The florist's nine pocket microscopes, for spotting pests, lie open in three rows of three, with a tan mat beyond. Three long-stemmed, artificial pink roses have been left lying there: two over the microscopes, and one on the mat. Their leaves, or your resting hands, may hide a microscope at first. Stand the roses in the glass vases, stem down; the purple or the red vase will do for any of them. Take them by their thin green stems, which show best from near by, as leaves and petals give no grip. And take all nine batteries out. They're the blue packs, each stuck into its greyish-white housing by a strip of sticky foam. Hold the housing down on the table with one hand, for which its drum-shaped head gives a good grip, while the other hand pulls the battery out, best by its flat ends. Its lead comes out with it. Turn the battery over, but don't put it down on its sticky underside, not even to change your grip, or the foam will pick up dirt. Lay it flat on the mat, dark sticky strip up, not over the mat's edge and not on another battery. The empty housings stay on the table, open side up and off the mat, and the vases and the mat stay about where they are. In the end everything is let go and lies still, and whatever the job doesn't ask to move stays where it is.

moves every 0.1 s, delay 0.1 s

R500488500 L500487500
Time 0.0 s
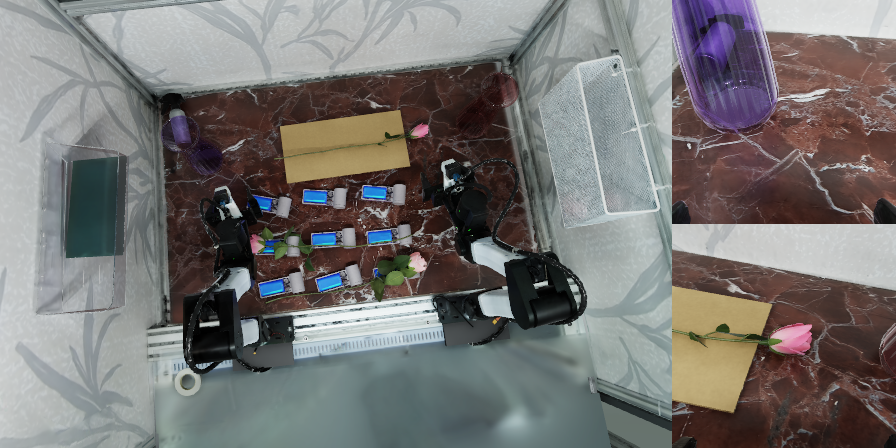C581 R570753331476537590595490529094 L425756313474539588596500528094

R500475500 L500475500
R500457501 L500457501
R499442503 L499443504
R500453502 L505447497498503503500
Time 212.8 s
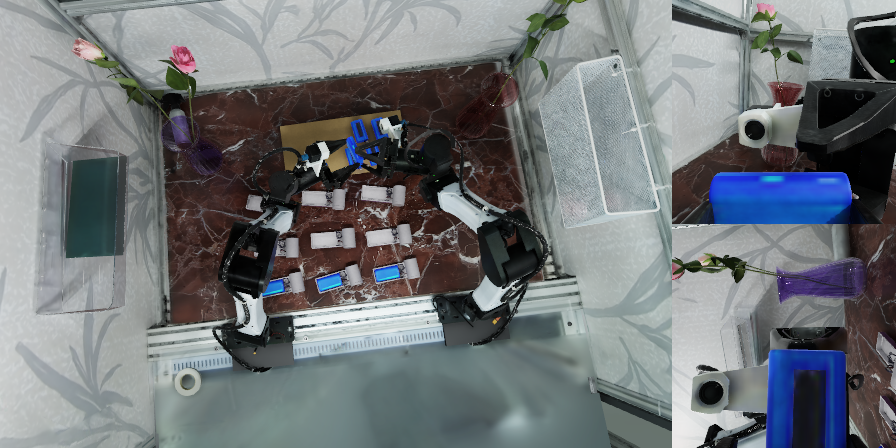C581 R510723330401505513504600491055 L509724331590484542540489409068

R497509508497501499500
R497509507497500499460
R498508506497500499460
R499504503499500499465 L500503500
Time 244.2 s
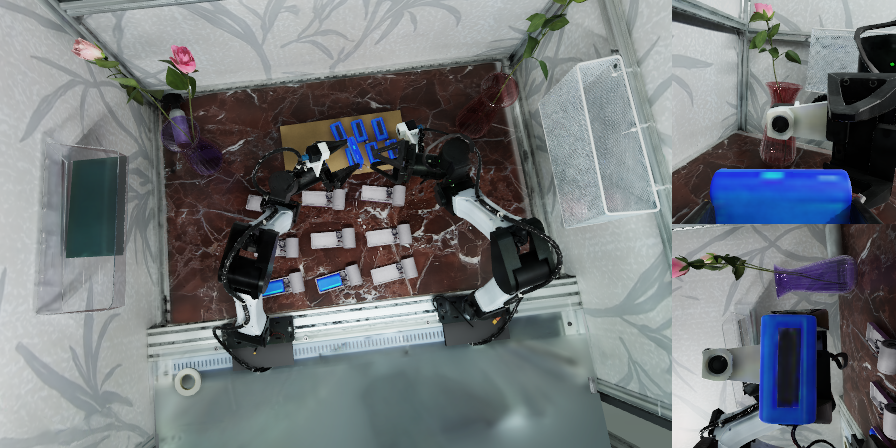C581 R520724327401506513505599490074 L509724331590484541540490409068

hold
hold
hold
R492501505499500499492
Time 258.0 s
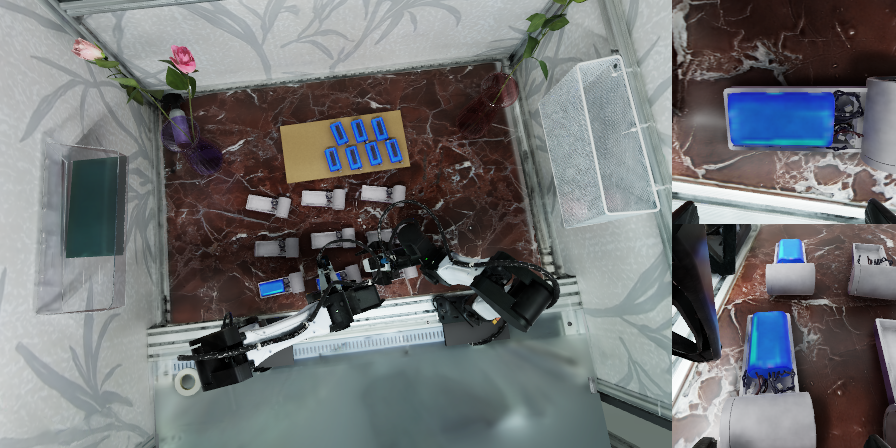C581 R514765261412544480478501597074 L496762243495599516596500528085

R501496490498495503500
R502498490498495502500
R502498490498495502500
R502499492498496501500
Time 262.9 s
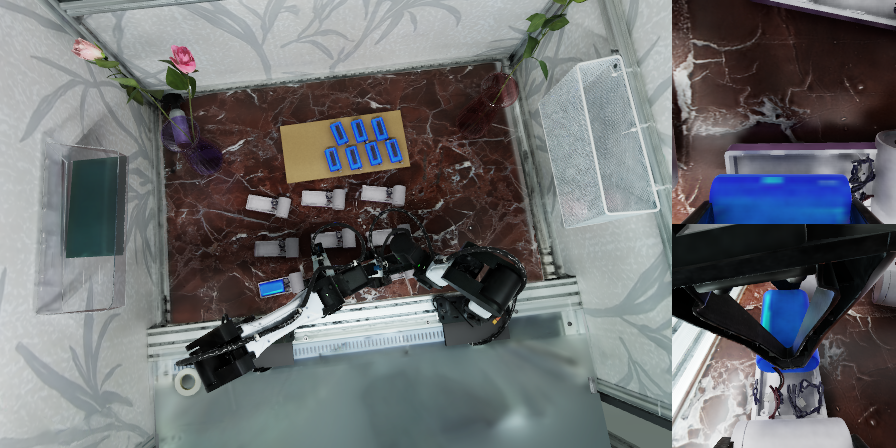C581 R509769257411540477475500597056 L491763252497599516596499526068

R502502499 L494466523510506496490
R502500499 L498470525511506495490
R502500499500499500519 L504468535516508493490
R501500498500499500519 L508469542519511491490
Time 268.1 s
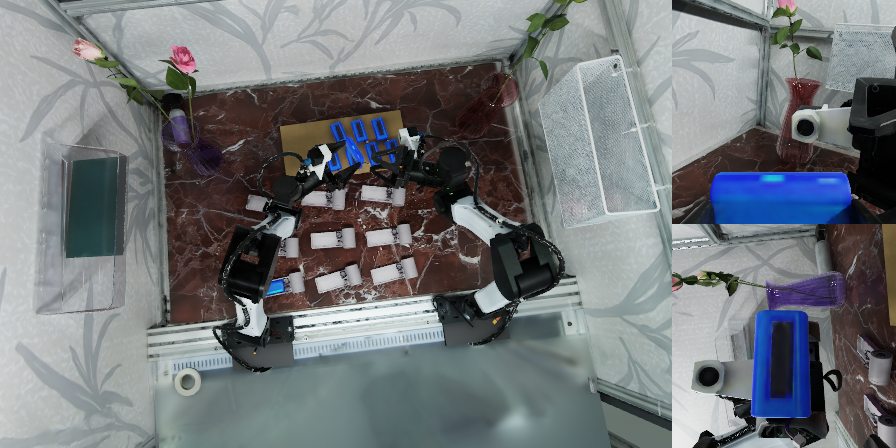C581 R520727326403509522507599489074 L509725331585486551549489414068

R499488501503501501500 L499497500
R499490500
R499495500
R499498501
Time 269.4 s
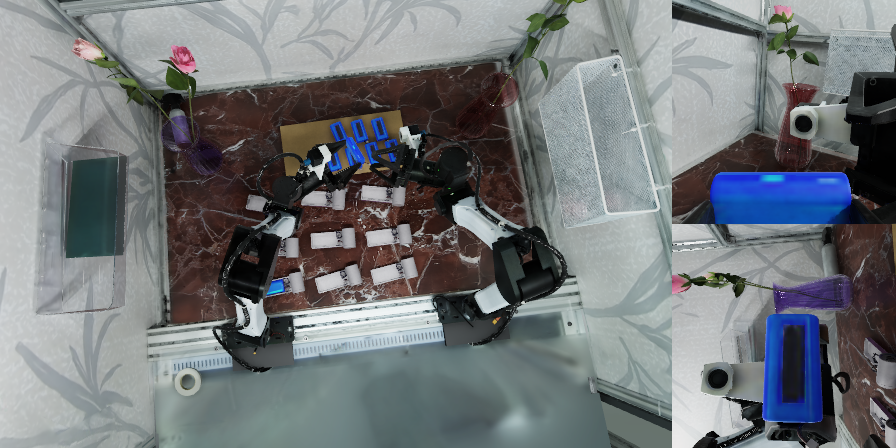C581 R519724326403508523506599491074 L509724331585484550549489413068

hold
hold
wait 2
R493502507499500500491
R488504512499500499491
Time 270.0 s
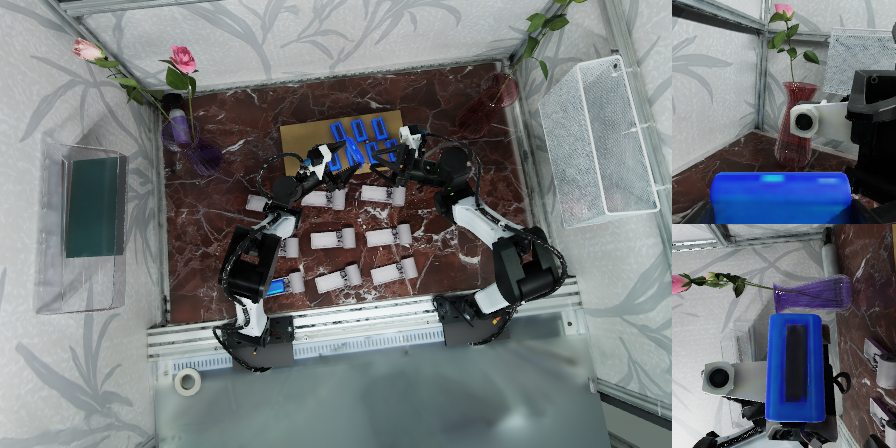C581 R519723326403507523506599491072 L509724331585485550549489413068

R486506513498500499495
R486515511495501498494
R487519508494501497494
R488518507494501498500
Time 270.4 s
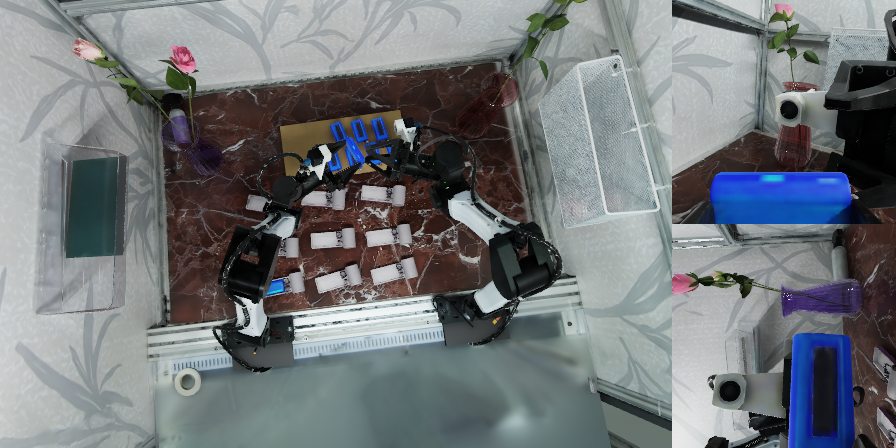C581 R515721329403506523505600494062 L509724331585485550549489413068

R491516505495501498500
R491514504496501498494
R490513503496501499494
R489512504497500499500
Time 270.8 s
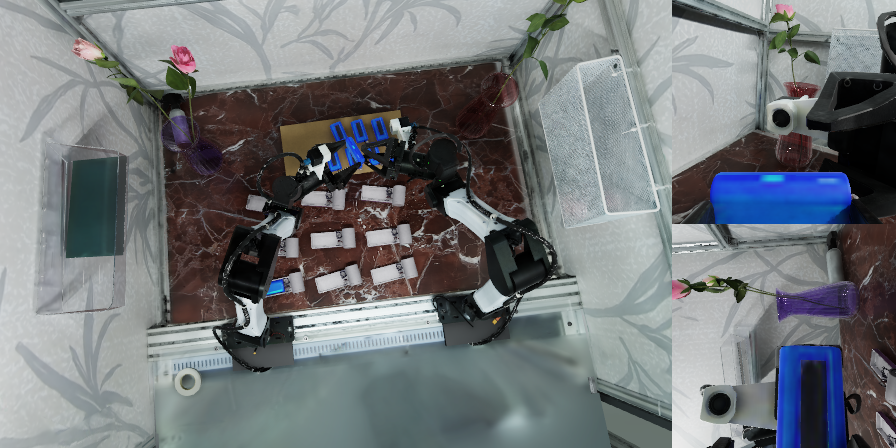C581 R513723331403508523506599492057 L509724331585485550549489414068

R487510503
R490509503
R494509503
R496509503497501499500
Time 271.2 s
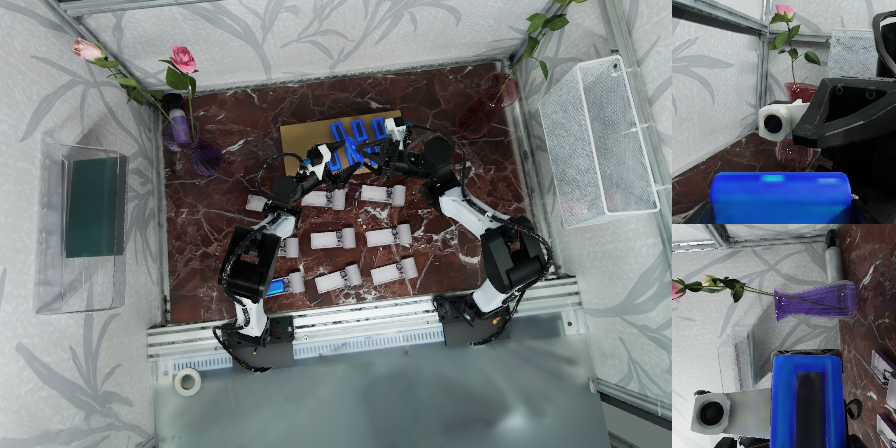C581 R510723331403508523506599492055 L509724331585484550549489414068

R497509503497501499500
R497509503497501499500
R498509502497501500460
R500507501497500500460
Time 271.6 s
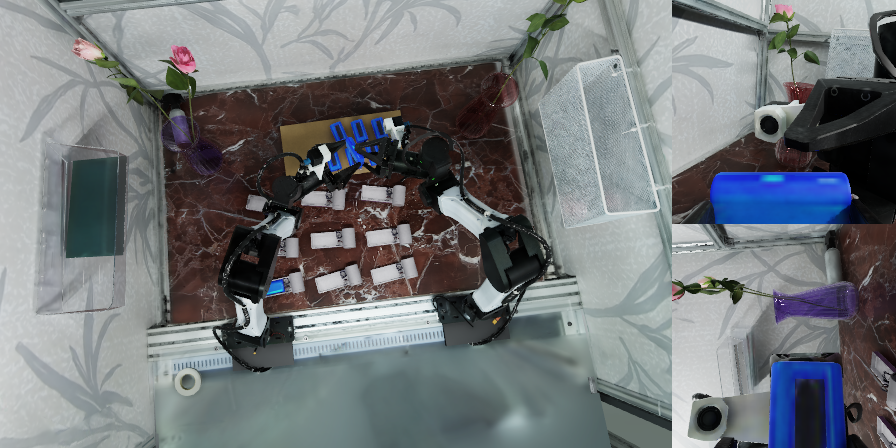C581 R510724332403509523507599491046 L509724331585484550549489413068

R500502500499500500465 L501503500
R500501500500500500464
R501501500500500500464
hold
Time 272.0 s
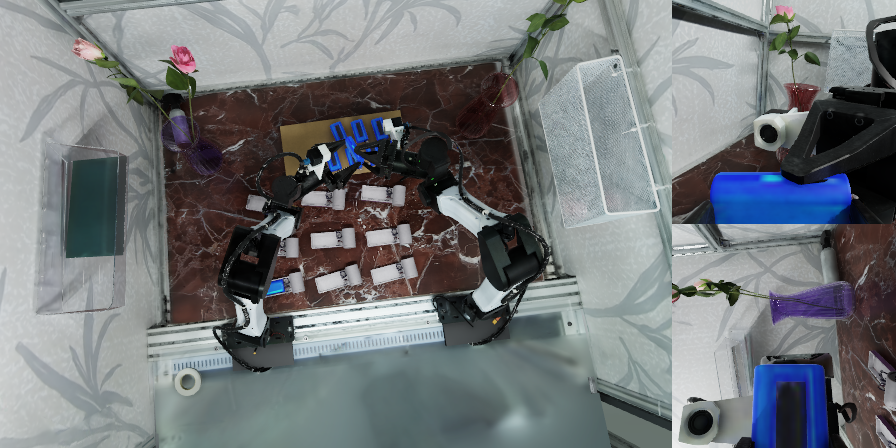C581 R509725332403509523507599489037 L509724332585484550549489413068

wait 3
L500501500500500500519
L500501500500500500519
L500501500500500500514
hold
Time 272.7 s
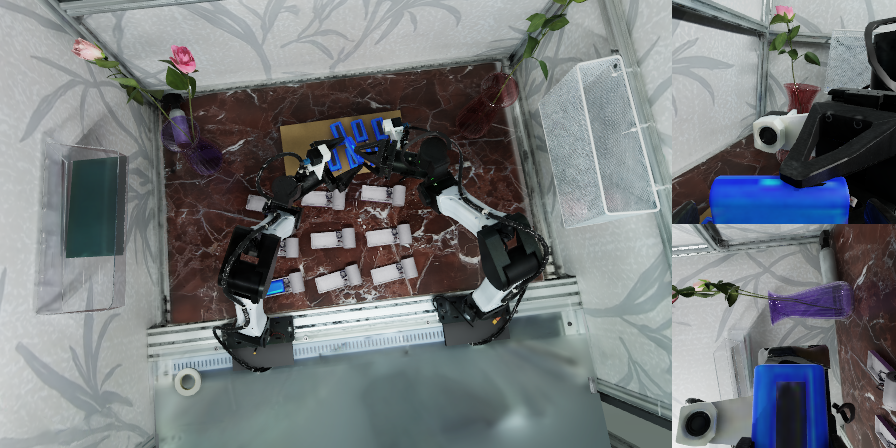C581 R509726332403509523507599489037 L509724332585484550549489413085

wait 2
R504502500502500497490 L488504492499499501500
R507505502504500493490 L476507484497498501500
R509508502506500490490 L465509476496498502500
R508504502506500491490 L469504481498498501500
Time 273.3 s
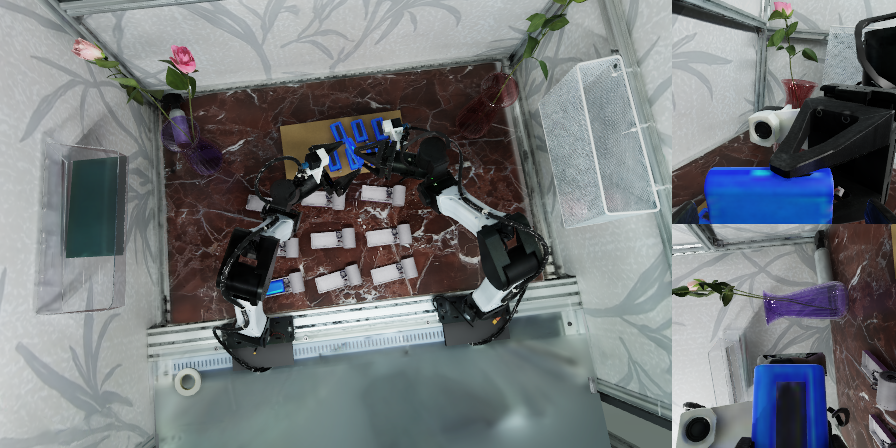C581 R510728332403512523510599489037 L506726328585486550549488414086

R503502506509500489490 L469501480494496503500
R496499510512500486490 L471504474489494505500
R493496511513500487490 L473507474487494506500
R491502513514500484490 L470511475484492508500
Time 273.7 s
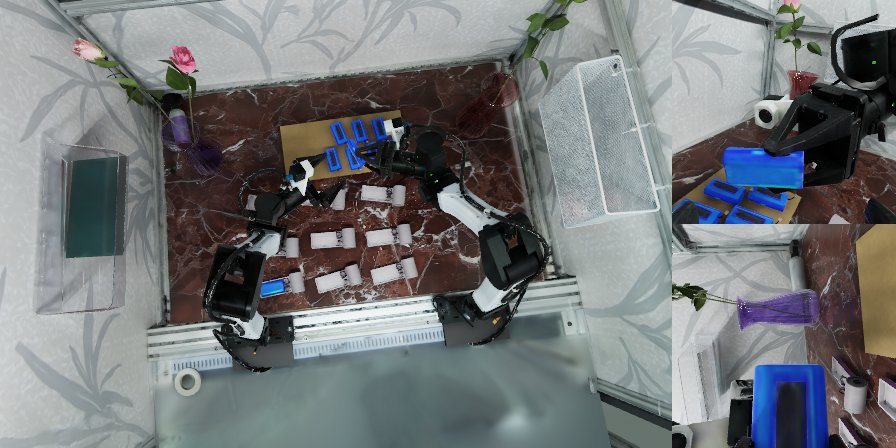C581 R511732334406522525521598494037 L497724320583491555553485417086

R488512511513499481490 L469520475479490510500
R489513508509499484490 L475526480479491509500
R489519509509499482490 L473528479478490510500
R489523510509500480490 L470533478475489511500
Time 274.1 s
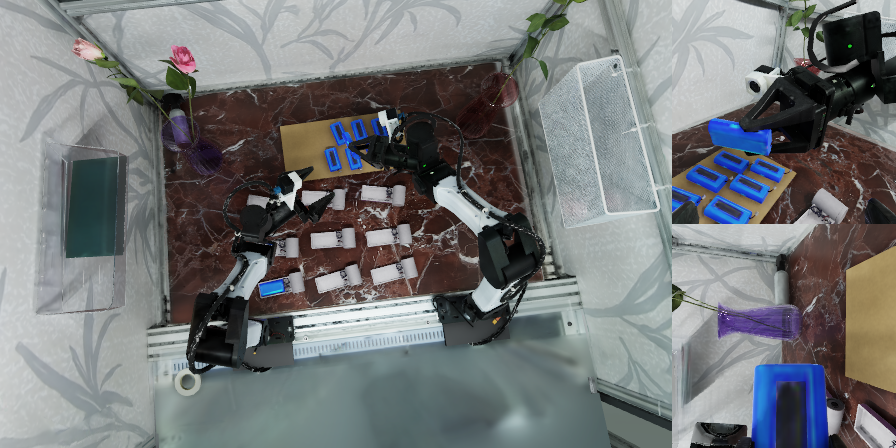C581 R508732338409530528533594505037 L490721312580500560559481421086

R491518509508499483490 L473535481476490509500
R489517509509499482490 L472533476476489509500
R489518510510499480490 L470536473473489510500
R491514509509499484490 L473536477476490509500
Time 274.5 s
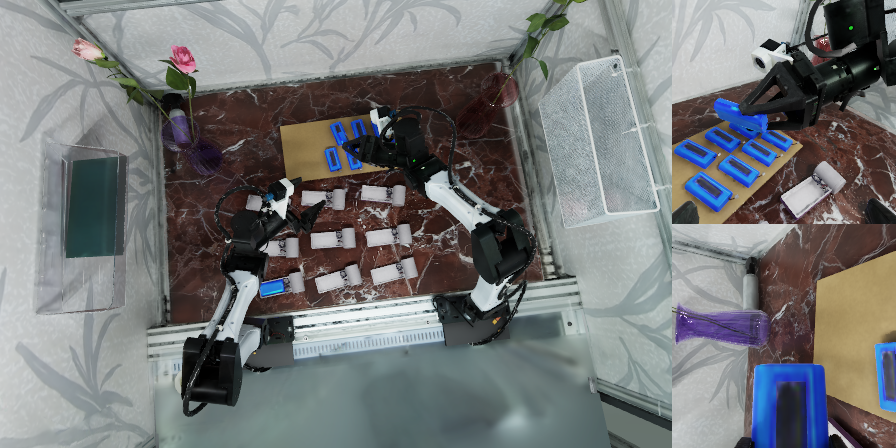C581 R504738341416544531550586512037 L483722305573516566568474431086

R490517509509499482490 L472534473475490510500
R491519511510499480490 L471536470473489511500
R492514510508499484490 L475531475477491509500
R491515510509499482490 L474524472478490509500
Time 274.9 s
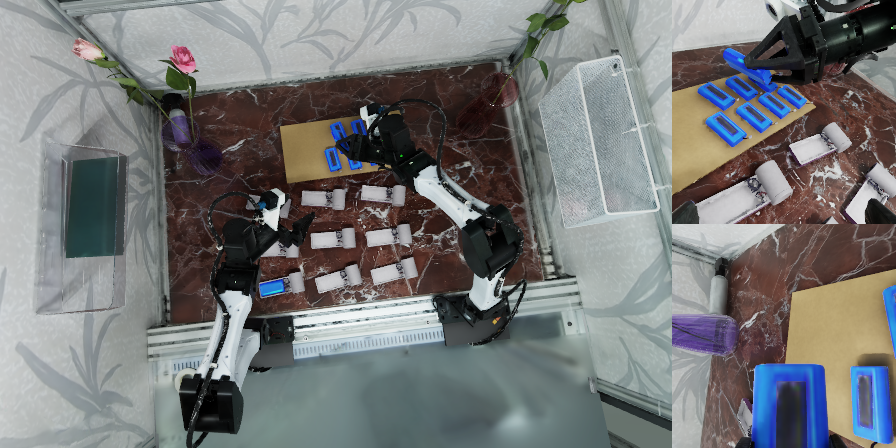C581 R501743345424554535563575520037 L475727297565534568576468443086

R491517510510500480490 L472524469476490510500
R492512510509500484490 L476521474480491509500
R491515509509499482490 L476521470479491509500
R492517511509499480490 L475525465476490510500
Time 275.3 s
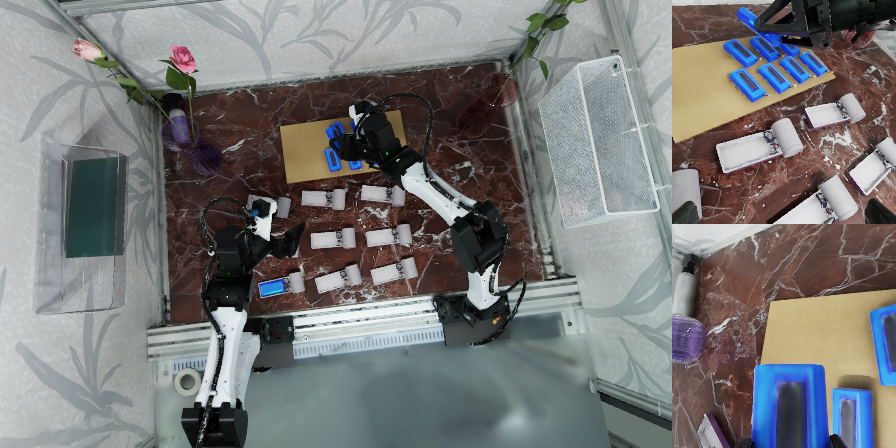C581 R498747348432561540572564525037 L470729291557548567582466454086

R494512511508500484490 L479522470480491508500
R493514510509500482490 L478521466479491509500
R493516510509500480490 L477523462477490510500
R493511510508500484490 L480520469481491509500
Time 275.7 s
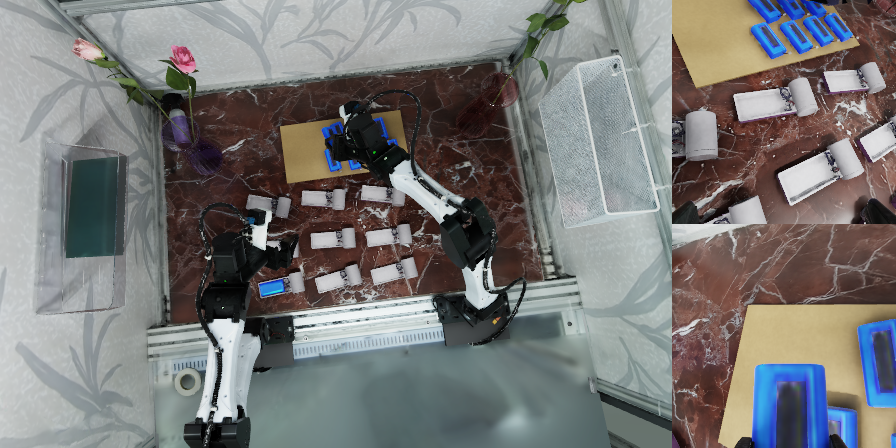C581 R494752351443568546582548531037 L464733282547564562588466468086

R493514509509499482490 L480520465480491509500
R494516510509500479490 L478523461478490510500
R495512511508500483490 L482519467481491508500
R494517510509500481490 L481519464479490509500
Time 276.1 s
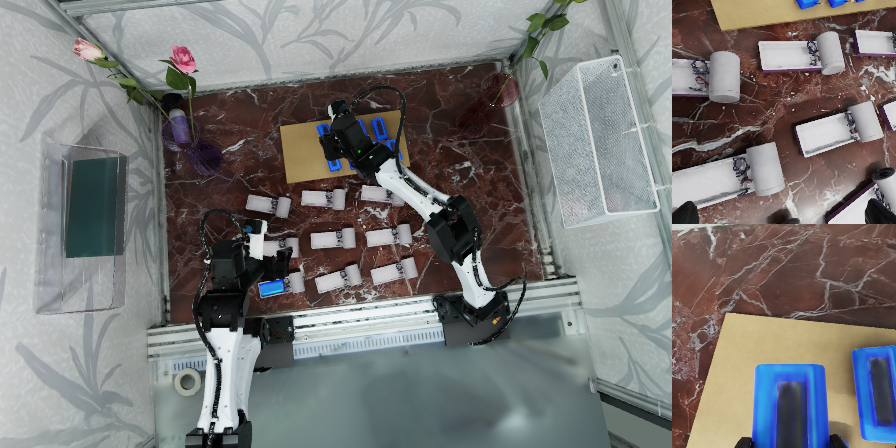C581 R490756355453572552588532535037 L459737273536576554593470480086

R494521510509500479490 L480521459478488509500
R495516510508500483490 L483517465481490507500
R496523508507500484490 L484517464481490507500
R499526506505501485490 L485517465481490507500
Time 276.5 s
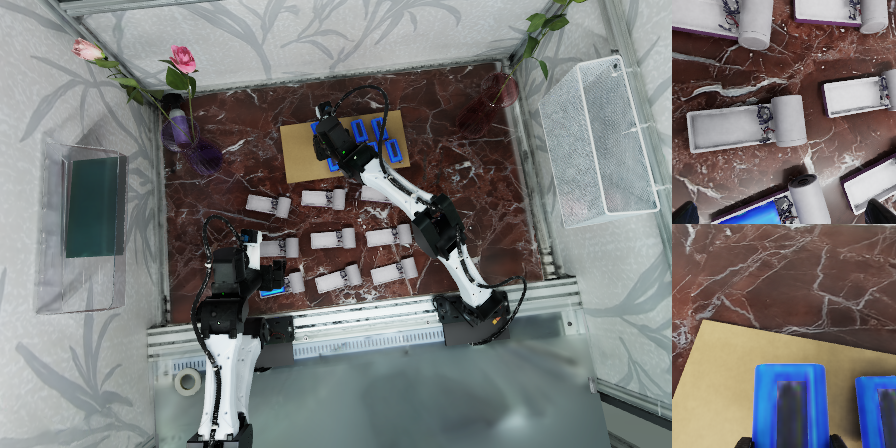C581 R487762359464573558591516537037 L455741264526586545597475492086

R498525510506501486490 L485516465481490508500
R499519507505501489490 L488512471484492506500
R501512502503500491490 L489511474486493505500
R502505501502500494490 L490509476487493505500
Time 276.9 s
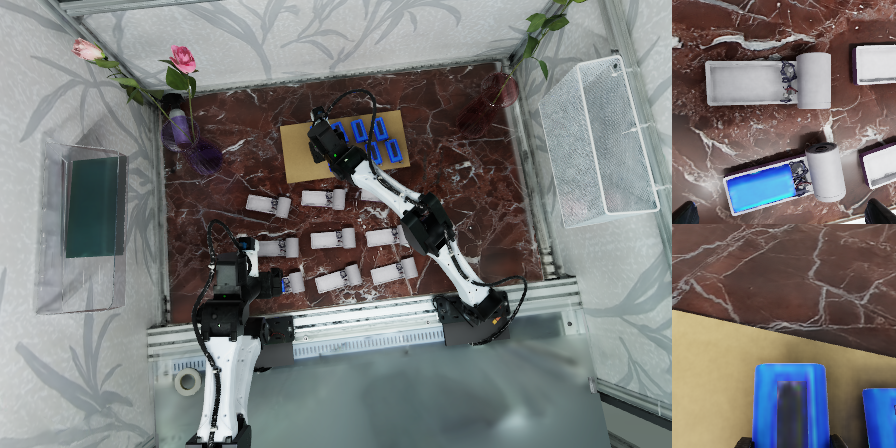C581 R486771361472574561593504537037 L452745257518592535598480501086

R500500502502500496490 L490509477488494505500
R499501502502500497490 L491508478488494504500
R499503501501500497490 L492508479489495504500
R499505500 L493507480489495503500
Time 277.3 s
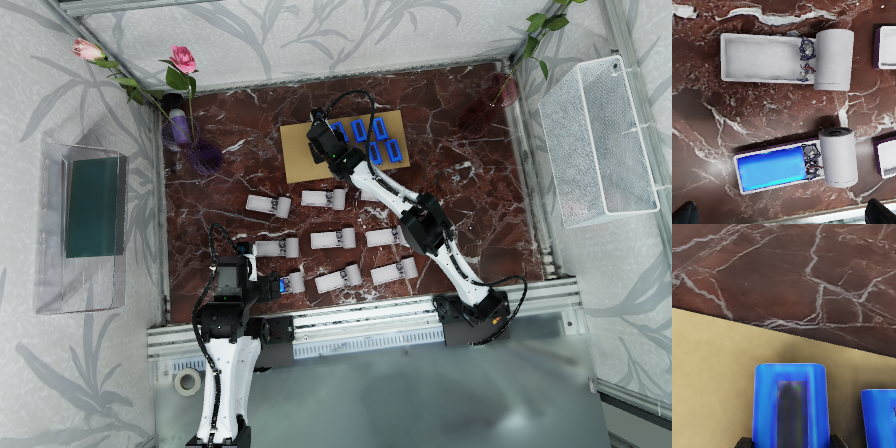C581 R486772361474574562593502537037 L450746254513594530598484507086

R499504500 L493507481490496503500
R499503500 L493507481490496503500
L494507482491496503500
L495506484492496503500
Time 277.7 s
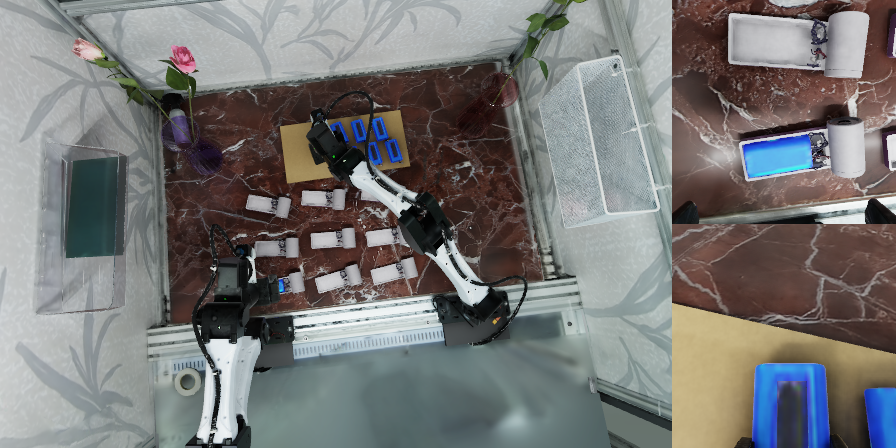C581 R486773361474575561593501537037 L449747251511596527599486509086

L496506486492497502500
L497506488493498502500
L497506488493498501500
L497506488493498501500
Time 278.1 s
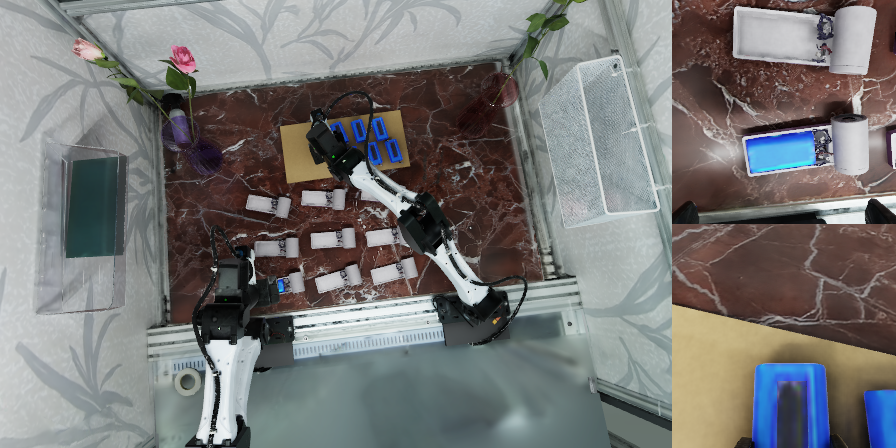C581 R486773361475574562593501537037 L448747250510596526599487511086

L497506488493498501500
L497505490494498501500
R501502499 L498504493495499501500
R501502499 L499503496496499501500
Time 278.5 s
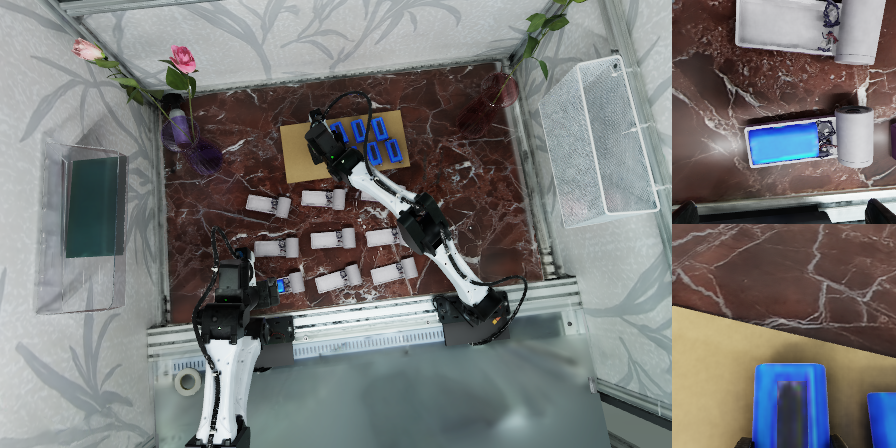C581 R486773361475574562593500538037 L448748248509597522599488512086

L499502498
hold
hold
hold
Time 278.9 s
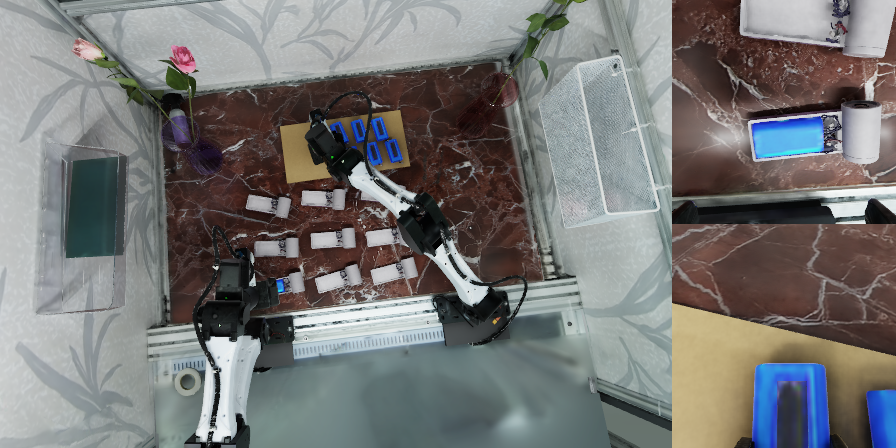C581 R486773361475574562593499538037 L448748248508598520599489513086

R500501500501500500514 L502502500
R500500500501500500514 L503504500499499501500
R500496500501500500513 L504506500497499501500
R500493499 L503507501497498501500
R501481498 L503507502497497502500
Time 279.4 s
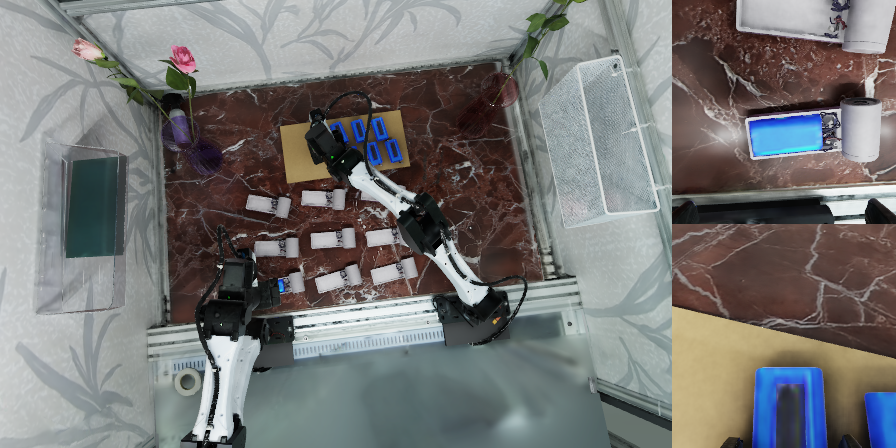C581 R486773362476574563593499537050 L448749247508598518599490513086

R501469496 L503507503497497502500
R500457489500496501500 L503506503498497502500
R498446481501492503500 L502506503498497502500
R497437476502488505500 L502506502499497501500
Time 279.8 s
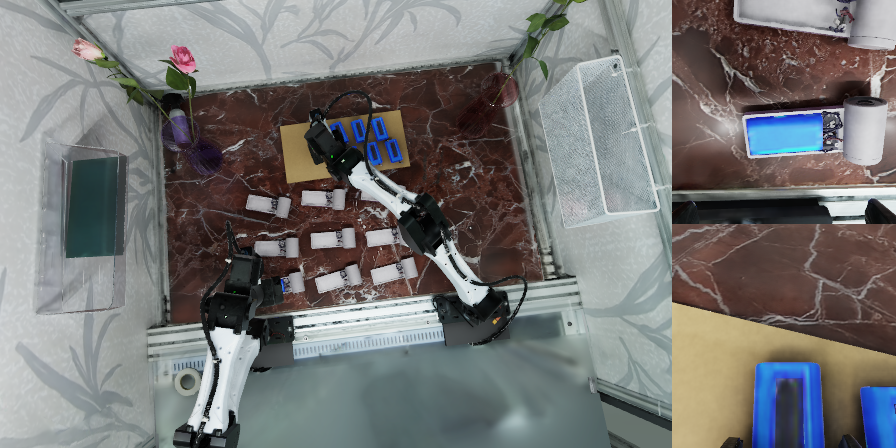C581 R487771360476575562592498538050 L449751247506599513598492516086

R494443466503484507500 L502505502499497501500
R491455459503482508500 L502505502498498501500
R490469457503481508500 L502505502498498502500
R488478455503481508507 L502505502498498502500
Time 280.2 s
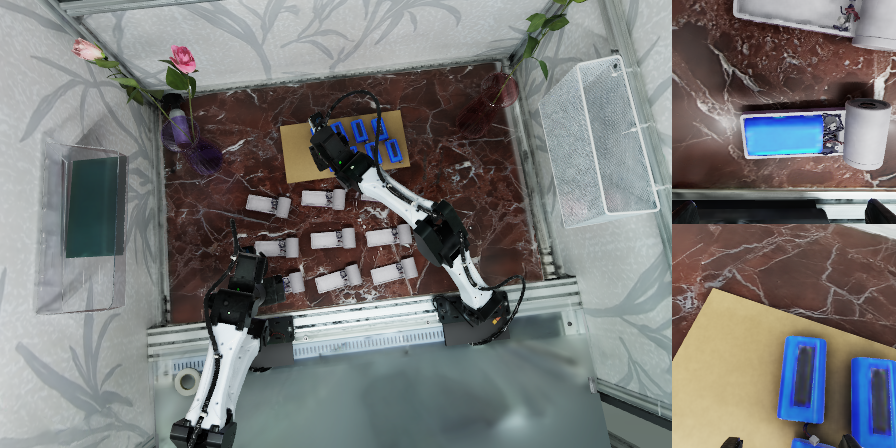C581 R487759352469573560588499547050 L450752247505599512598493518086

R487481455504481509507 L502505502
R488480454504481510500 L502505502499498501500
R487477454505481512500 L502506501498498502500
R486475454505481512500 L503506501498498502500
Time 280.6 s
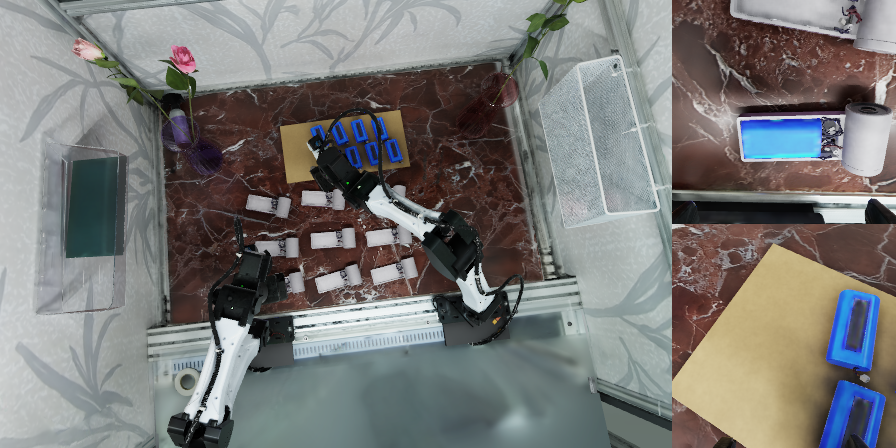C581 R486760336456573553578501563056 L451753248503599510598495520086

R487475454505481512500 L502506501498499502500
R487477454505480512507 L502505501498498502500
R488479452505480512507 L502505501498498502500
R489480452505480512500 L502505501
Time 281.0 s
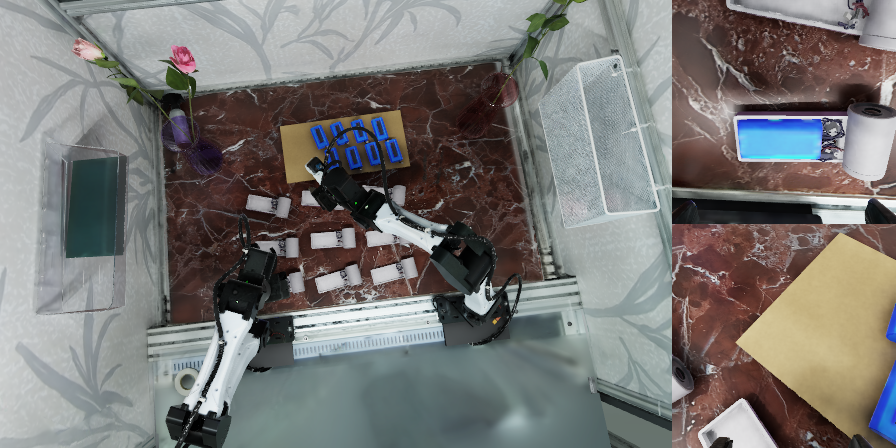C581 R484759322444568546566504575061 L452755248501600506598498521086

R489480451504480511500 L501504501
R489479450504480511500 L500503500
R490479450504480512500 L500502500
R491481449504480511508
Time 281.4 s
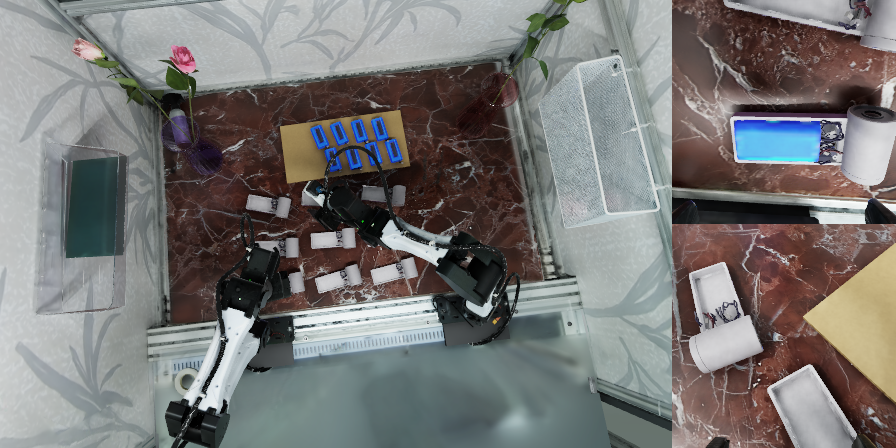C581 R482759307433564537552506585063 L452755248501600505597498522086

R492483449504480511508
R492483449503481511500
R493483448503481511500
R494482448503480511500
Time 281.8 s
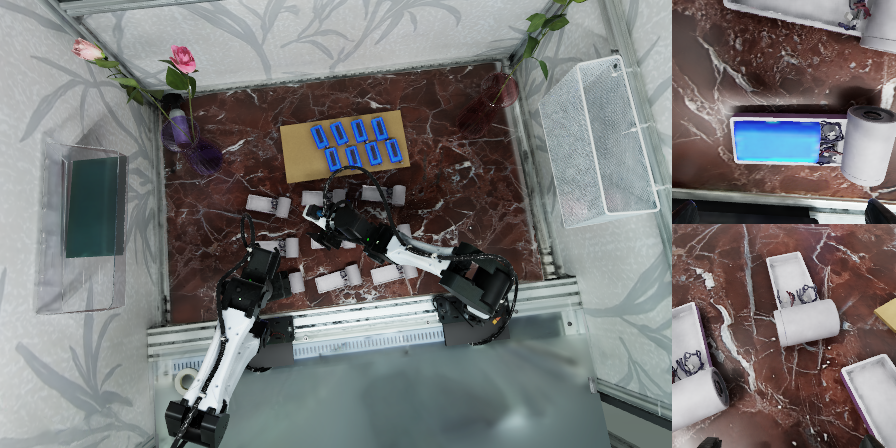C581 R481759292424560526537506593070 L452756248500600505597498522086

R494482449503480511500
R495484448503480511506
R495486448503480511506
R495487450503480510500
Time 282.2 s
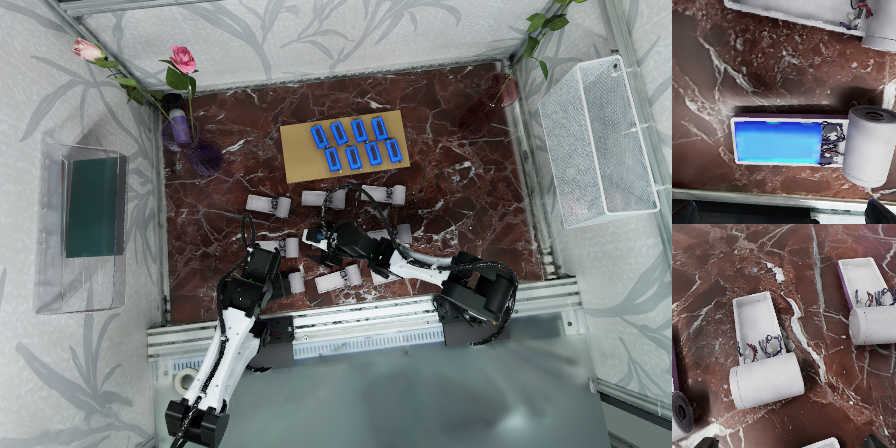C581 R479760277417555514520505598074 L452756248500600505598499522086

R494490454502480510500
R493493459502480510500
R495498463502481509500
R498503471501485506500
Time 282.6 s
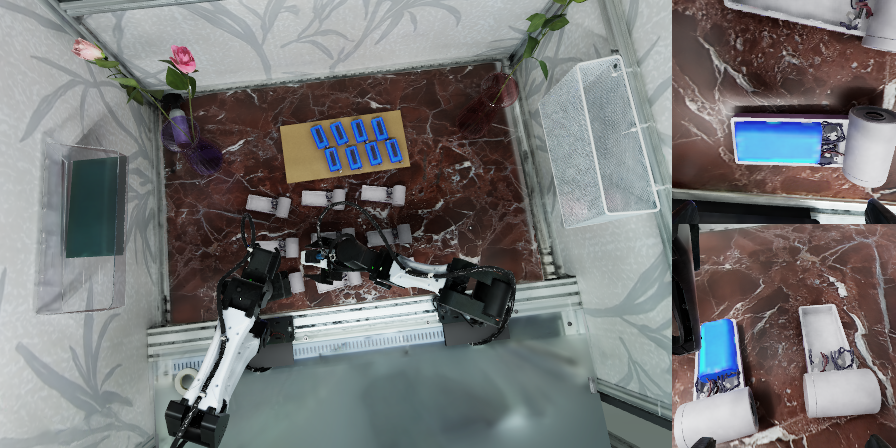C581 R476758265412548501503503600076 L452756248500600505598499522086

R500509475500487504500
R500509478500488504500
R500510480499488504500
R501509480499489503500
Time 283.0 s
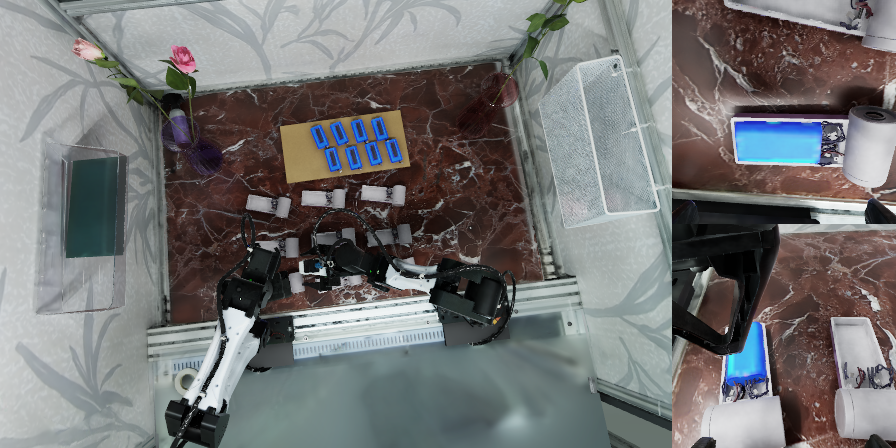C581 R474760260411545493493501600076 L452756248500600505598499522086

R502507482499490503500
R501504483499490503500
R501504483499490503500
R501505484499490502500
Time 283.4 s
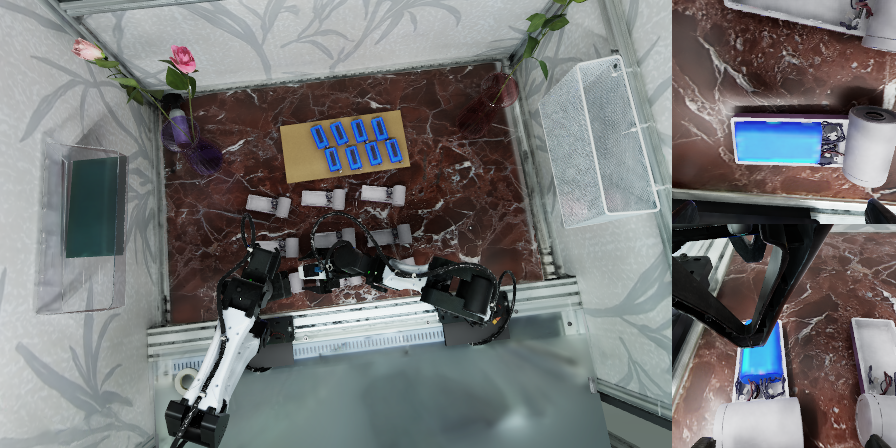C581 R473763257411543488487500599076 L452756248500600505598499522086

R501503485499491502500
R501500488499493503500
R501497490499494503500
R501496491499495503500
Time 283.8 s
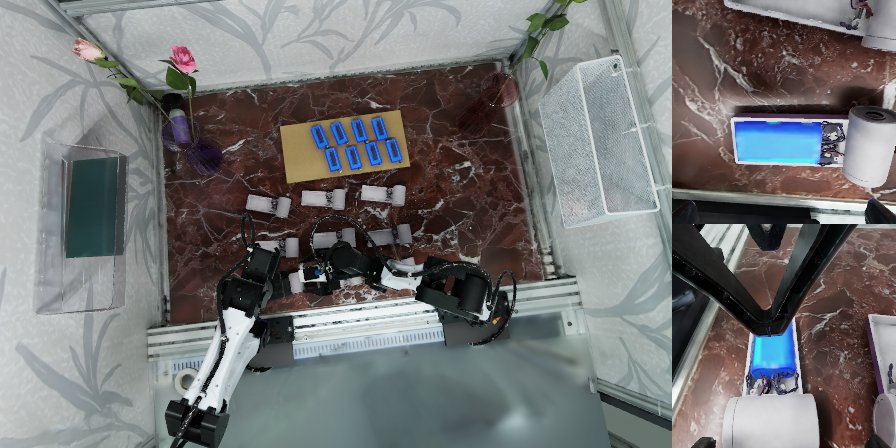C581 R473765256411543485483500599076 L452756248500600505598499522086

R501497492499495502500
R502498492499496501500
R502499493499496501500
R502500495
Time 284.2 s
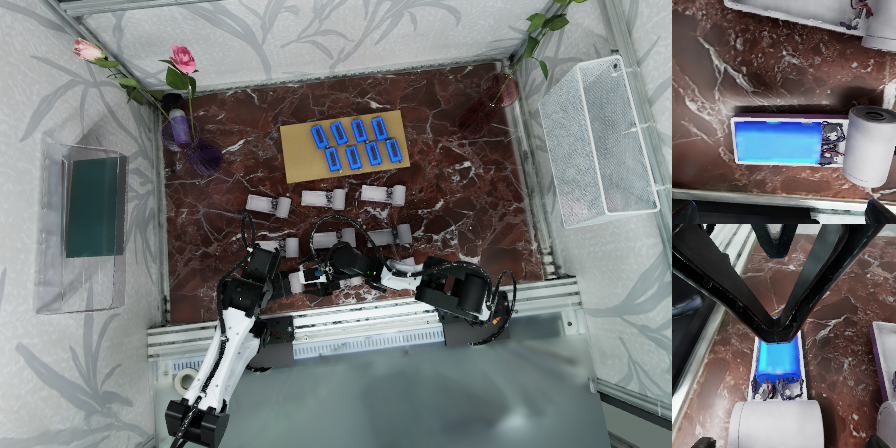C581 R473764254411542482480500598076 L452756248500600505598499522086

R502500497
R502501498
R502502500
R502502500
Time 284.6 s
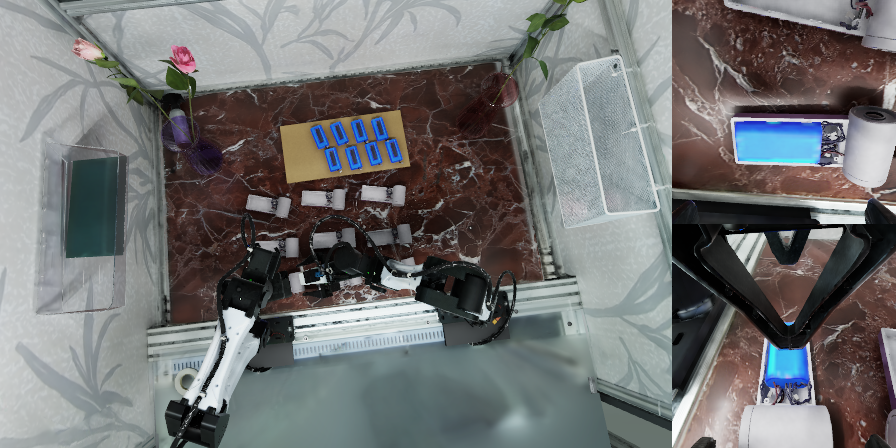C581 R472763253411540480478500598076 L452756248500600505598499522086

R502503500
R502502500
hold
hold
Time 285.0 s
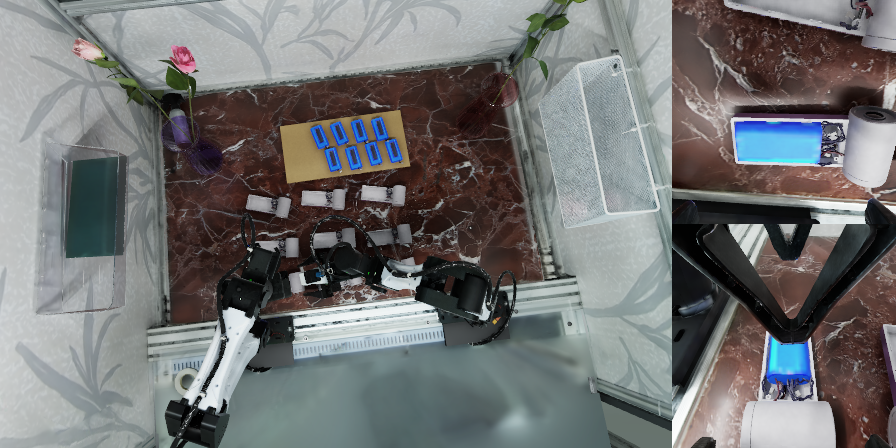C581 R473764253411541480478500598076 L452756248500600505598499522086

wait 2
R497503500500502500500 L499513500499501500500
R495506499500503500500 L498524499499502500500
R494508499500503500500 L497526500
R492510500499504499500 L499522504501503499500
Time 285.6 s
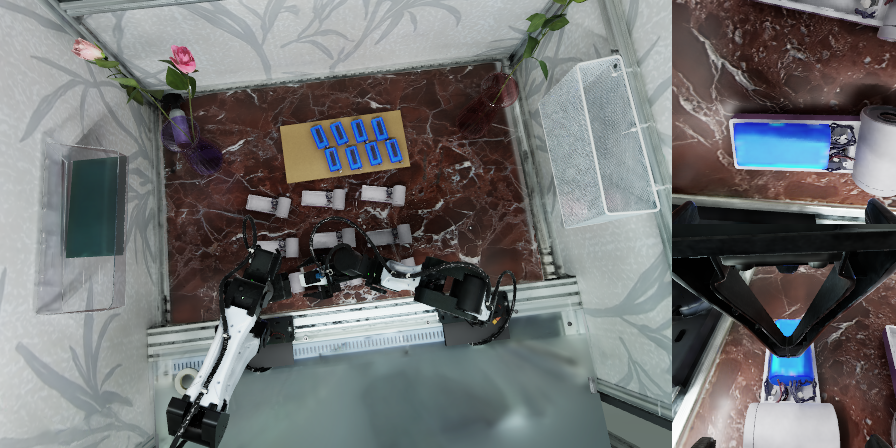C581 R473765252411541480478500598076 L452761246499600502598501521086

R491508502499505500500 L500517509504503498500
R490506503500505500500 L501515508504503498500
R490501504500505501500 L501510507503502499500
R489498505500504502500 L501508507503501499500
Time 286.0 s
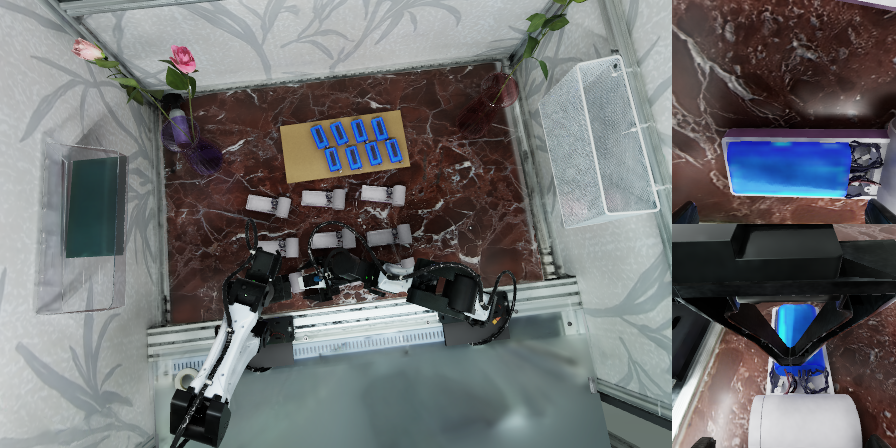C581 R472769251412543481479501598076 L451767246499600502598501519086

R488497505500504502500 L501507506
R488498505500503502500 L501508504
R489499504500503502500 L501508504
R490500504499503502500 L501508504
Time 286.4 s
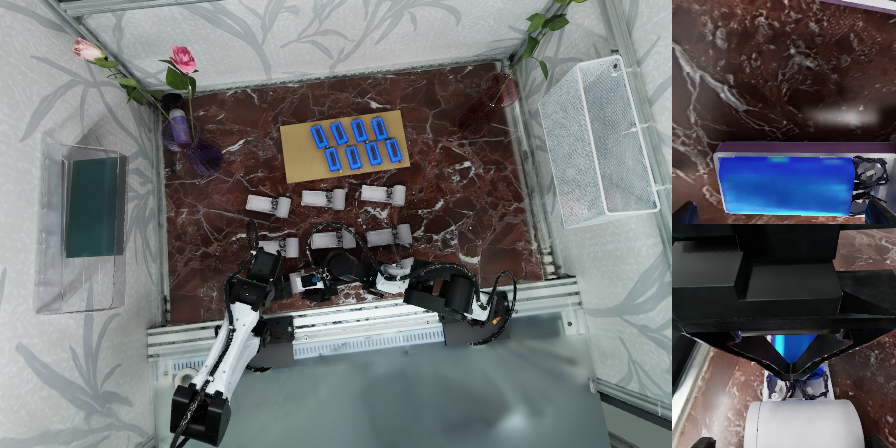C581 R471770251411543482481500598076 L451770247499600503598500519086

R490500504499503502500 L500508504
R490498504500502502500 L500506504
R491496504500502502500 L500503504
R491495504500502502500 L500502504
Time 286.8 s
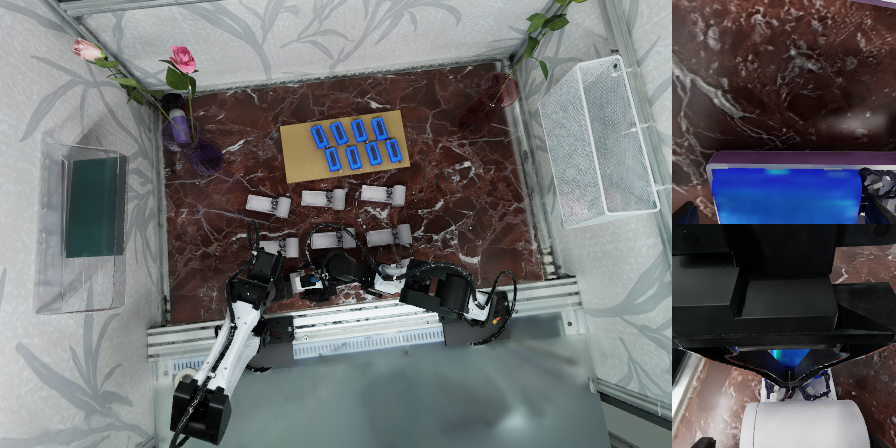C581 R470771251411543483481501598076 L451772247499600503598500519086

R492495504 L500502503
R493496504 L500502503
R493496504 L500502503
R495497503 L500502503
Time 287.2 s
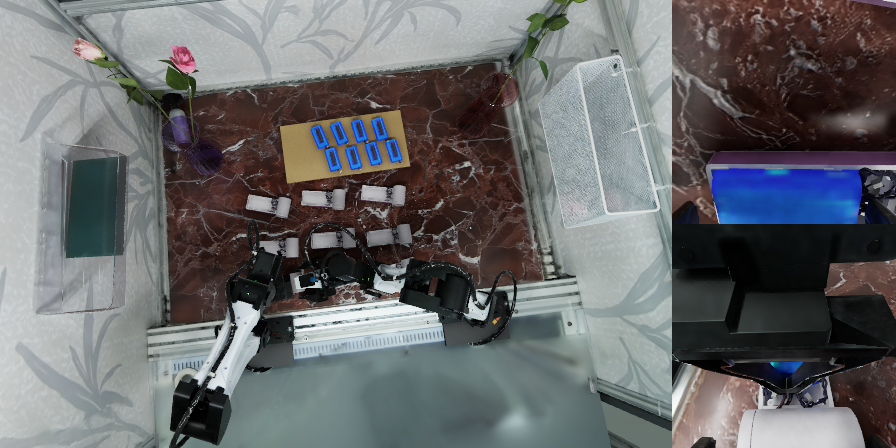C581 R469771251411542483481500598076 L451772247499600503598500519086

R497499502 L500501503
L500501503
L500501503
L500501503
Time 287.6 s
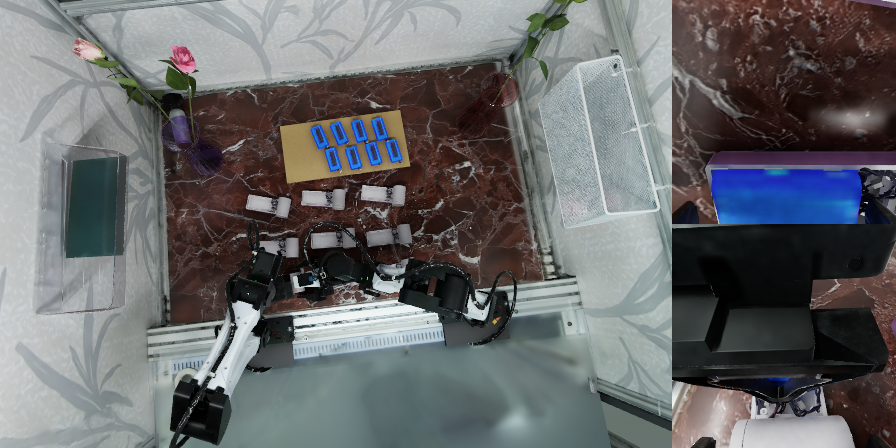C581 R468770252410542484483500598076 L451772247499600503598500518086

L500501503
L500501503
R500499500500500500460 L500501503501500499469
R500499500500500500460 L500501503501500499469
R500499500500500500460 L498501503501500500483
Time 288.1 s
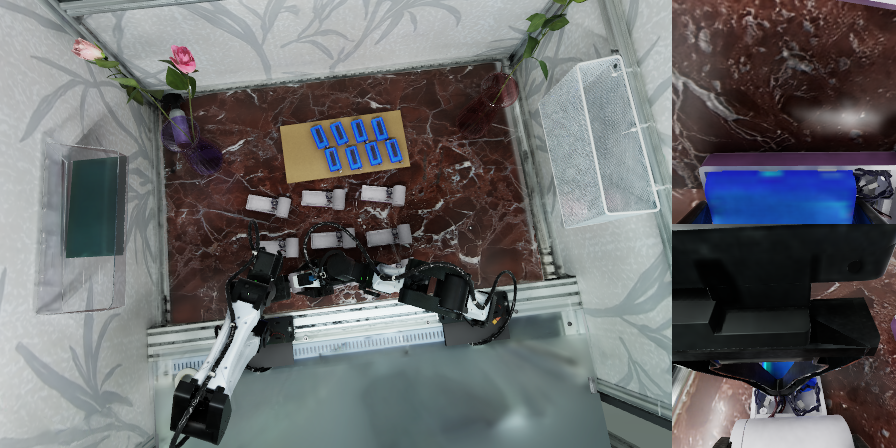C581 R468770252410542484483500599057 L452772247501600503598499518072

R500499499500500500460 L498501502501500501487
R500499500500500500460 L498501502501499501487
R500499500500500500460 L498501502501499501487
L498494502
